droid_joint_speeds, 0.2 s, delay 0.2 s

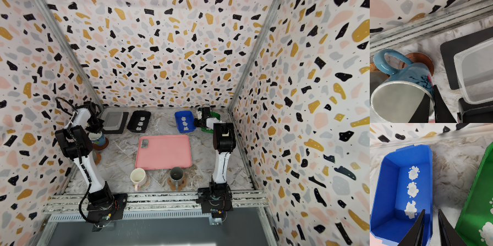R joints 1 118 79 -15 -16 5, 508 -253 56, 57 28 -77, 11 -96 -26, 25. L joints 15 124 109 -68 -7 -54, 425 446 99, 10 14 -99, 94 -34 5, 6. Camera -180 -62 891, 64 -9 -76, -8 -100 5

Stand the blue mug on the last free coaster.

[0.00, 0.00, 0.00, 0.00, 0.00, 0.00, 0.72, 0.00, 0.00, 0.00, 0.00, 0.00, 0.00, 1.00]
